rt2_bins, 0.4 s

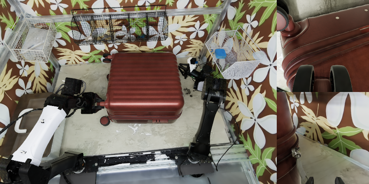R 570 -341 104, 71 70 0, 70 -71 -1, 22. L 260 172 206, 33 -48 -82, 91 -7 41, 46. Camera -112 -14 888, 53 -3 -85, -7 -100 -2

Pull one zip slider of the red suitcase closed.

0 128 128 128 128 128 128 195 130 127 129 137 120 130 248
